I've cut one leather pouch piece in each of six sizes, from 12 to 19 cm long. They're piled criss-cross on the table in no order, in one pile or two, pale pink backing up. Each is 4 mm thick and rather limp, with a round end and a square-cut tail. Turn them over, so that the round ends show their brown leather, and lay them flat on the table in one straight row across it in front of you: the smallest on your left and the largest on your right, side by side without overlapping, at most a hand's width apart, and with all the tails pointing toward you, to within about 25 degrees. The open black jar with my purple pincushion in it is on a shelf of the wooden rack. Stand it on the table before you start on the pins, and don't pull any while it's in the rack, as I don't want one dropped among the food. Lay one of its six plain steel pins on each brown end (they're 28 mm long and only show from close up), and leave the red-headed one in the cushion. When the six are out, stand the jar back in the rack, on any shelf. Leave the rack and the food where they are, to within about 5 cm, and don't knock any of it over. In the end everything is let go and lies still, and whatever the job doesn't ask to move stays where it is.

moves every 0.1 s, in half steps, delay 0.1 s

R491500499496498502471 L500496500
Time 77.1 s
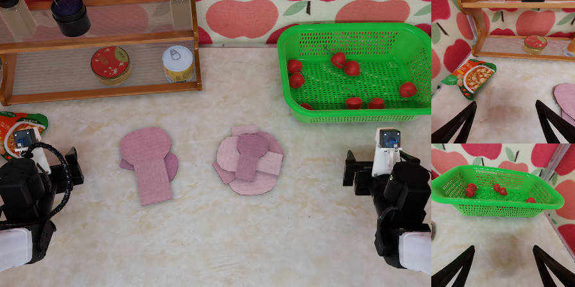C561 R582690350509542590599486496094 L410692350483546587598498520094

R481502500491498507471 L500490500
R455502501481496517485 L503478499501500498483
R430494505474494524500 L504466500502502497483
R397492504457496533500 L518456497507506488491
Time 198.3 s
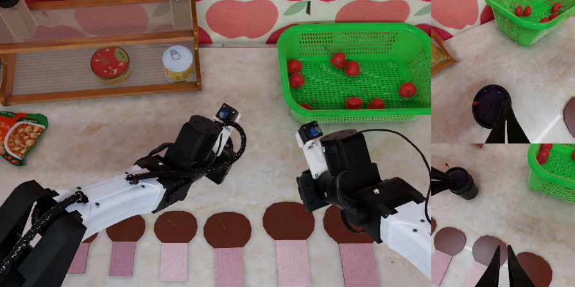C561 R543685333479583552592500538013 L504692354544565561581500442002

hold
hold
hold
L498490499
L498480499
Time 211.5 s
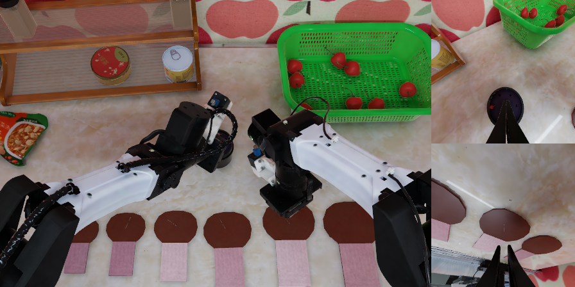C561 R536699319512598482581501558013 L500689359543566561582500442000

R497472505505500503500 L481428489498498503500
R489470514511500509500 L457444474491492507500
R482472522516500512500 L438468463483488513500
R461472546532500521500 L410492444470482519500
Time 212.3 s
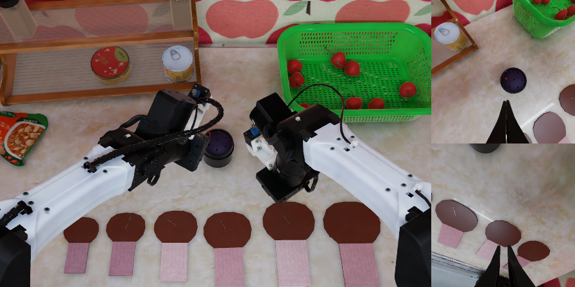C561 R530690329497600506581499558013 L486681351531579552587498451000

R367476644588498567500 L314550378428464534500
R369478641585498565500 L316562367425464532500
R374472634580498564500 L318564359423466528500
R395466610566496553500 L333560359424468522500
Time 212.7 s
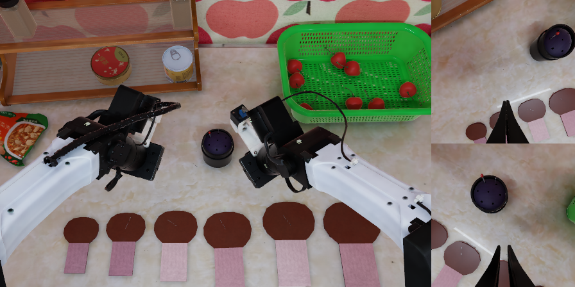C561 R518690344477590537581497558013 L464685342513593535594499467000

R415476584551496544500 L346552364427470517500
R440484553531496530500 L374544376436478510500
R457490530520496521500 L395542384440484506500
R466496517512496514500 L421538397447490503500
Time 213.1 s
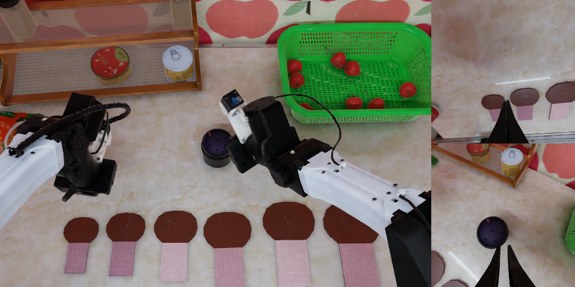C561 R508687356462572558581497558013 L438693330500600508599501487000

R473502510509498512500 L442534410452494502500
R475508506506498510500 L467520427463498499500
R477510503504498509500 L482512436470502499500
R480510502503496507500 L491506441476502497500
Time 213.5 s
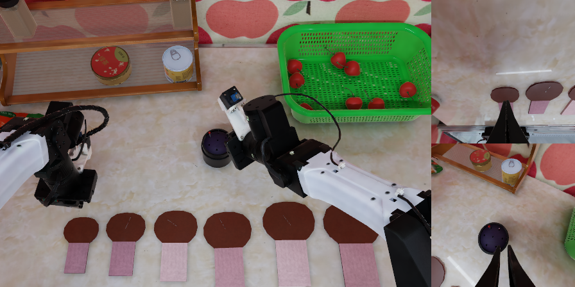C561 R506685358459568560581498558013 L428698323498600492600501493000

R486504503503498507500 L493504445478502498500
R492496505504500505500 L494504448478500498500
R495494504 L493502449479500499500
R498496503 L493504449479500499500
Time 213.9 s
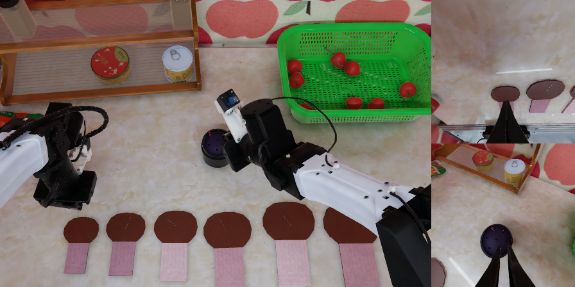C561 R504686358456567561581499559013 L428699322498600490600501493000

L494502455482500499500
L497500466487500499500
L500496481494500499500
L501496491
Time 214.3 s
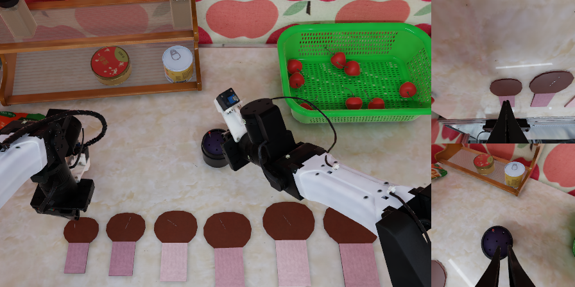C561 R504686359456566561581499559013 L427699316499598483600500493000

hold
L499496502
L500496504
L500496504
L500496504
L500496504
L501498503
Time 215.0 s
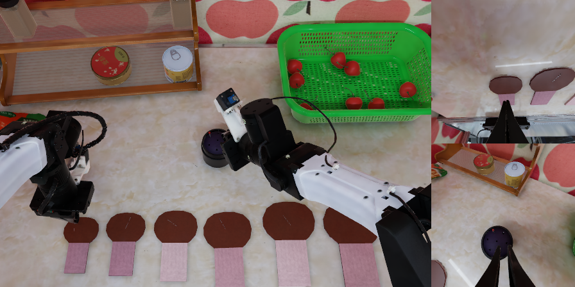C561 R504686359456566561581499559013 L427699315499598481600500493000

hold
hold
hold
hold
hold
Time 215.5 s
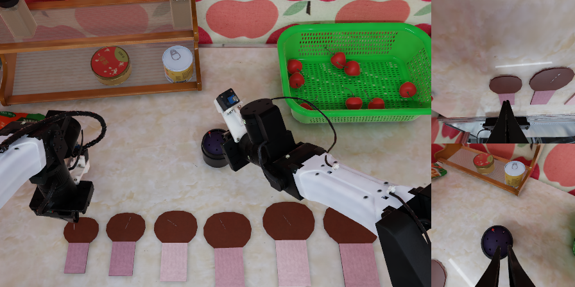C561 R504686359456566561581499559013 L427699315499598482600500493000

hold
R496502502 L501506503
R493502508 L501512503
R486510515 L502524501
R480510525 L502534501
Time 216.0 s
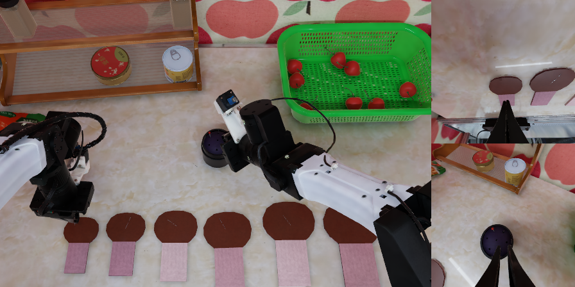C561 R504688358457567560581500559013 L427700315499598482600500493000

R474508531 L501536503
R473506533505498503500 L502534504
R476500528507498504500 L501526505
R481502521505498503500 L502520504
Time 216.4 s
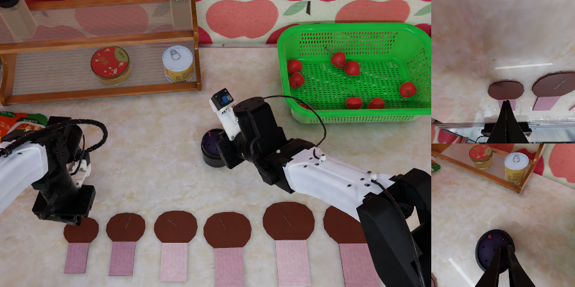C561 R502691362457568559581500559013 L427703315499599484600500493000

R487502513 L502516501496500500514
R490500508 L501514498495500501512
R493500503 L501514498495500501509
R493500503 L501514498
